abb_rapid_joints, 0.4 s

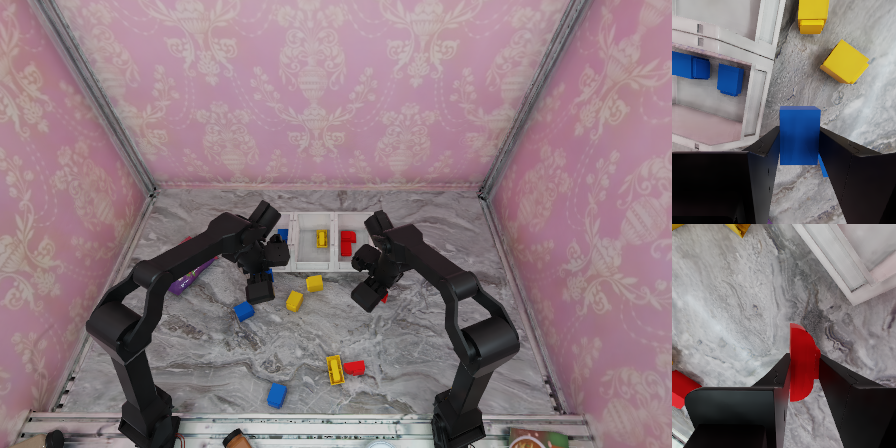R joints 21 101 72 -54 -3 -28, 316 -174 78, 9 10 -99, 75 -66 0, 19. L joints -29 107 84 -56 -2 47, 343 123 94, 17 -6 -98, -96 -24 -15, 27. Camera -121 -64 880, 63 0 -78, 1 -100 0
T_ROB_R: MoveAbsJ [21.3,100.8,71.9,-54.0,-3.5,-27.6], vmax, fine, tool0;
T_ROB_R: g_MoveTo 18.9;
T_ROB_L: MoveAbsJ [-28.6,107.2,83.7,-56.3,-1.7,47.5], vmax, fine, tool0;
T_ROB_L: g_MoveTo 27.3;

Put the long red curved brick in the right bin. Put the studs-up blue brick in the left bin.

T_ROB_R: MoveAbsJ [21.3,123.0,106.4,-68.7,-6.1,-58.6], vmax, fine, tool0;
T_ROB_R: g_MoveTo 0.0;
T_ROB_L: MoveAbsJ [-22.0,125.7,114.5,-62.7,-6.1,64.8], vmax, fine, tool0;
T_ROB_L: g_MoveTo 0.0;
